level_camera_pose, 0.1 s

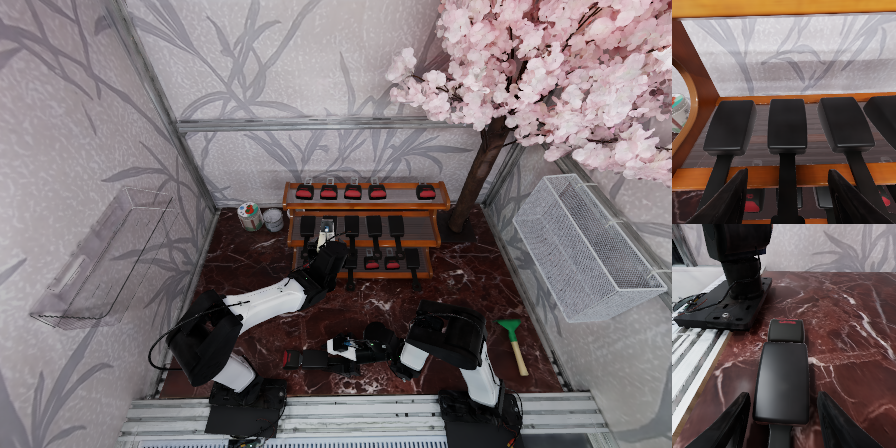R -37 876 223, -95 32 -4, -4 0 100, 57. L -32 710 511, 2 36 93, 100 2 -3, 63. Camera 905, -1 77 63, 100 1 0
R491719306405532496496500600057 L492678378502536593600502497063

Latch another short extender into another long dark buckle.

R496716307409541500502505600069 L492678378502536593600502497062
